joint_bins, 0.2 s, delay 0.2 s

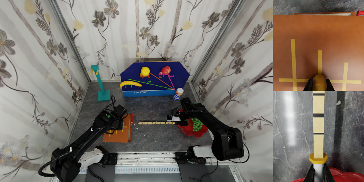R joints 7 80 53 -61 -14 -84, 222 -235 93, 0 25 -97, 100 1 0, 14. L joints -34 63 54 -69 -7 -33, 181 209 147, 25 -1 -97, -3 -100 0, 22. Camera -119 86 912, 63 -2 -78, -1 -100 1

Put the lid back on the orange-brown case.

128 128 128 128 128 128 0 121 129 126 128 127 121 0
